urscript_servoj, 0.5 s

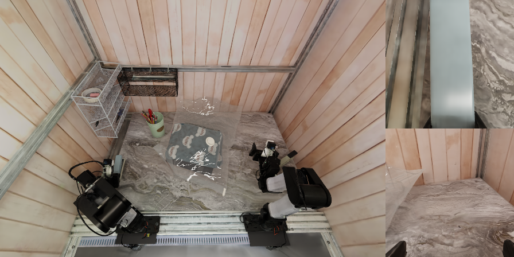R joints -4 90 11 73 9 2, 360 -359 125, 97 -23 -11, -23 -97 -2, 92. L joints 55 80 27 -8 33 43, 234 474 30, 68 1 -73, 3 -100 1, 32. Camera -121 55 881, 63 -2 -78, -1 -100 1
servoj([-0.0765, 1.5645, 0.1884, 1.2786, 0.1534, 0.0284]) # right
rq_move(0) # right
servoj([0.9609, 1.3956, 0.4740, -0.1375, 0.5830, 0.7546]) # left
rq_move(167) # left

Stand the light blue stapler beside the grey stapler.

servoj([-0.1913, 1.1109, 0.2728, 0.6933, -0.1674, -0.0626]) # right
servoj([0.9194, 1.1764, 0.6745, -0.6173, 0.6154, 0.8582]) # left
rq_move(196) # left
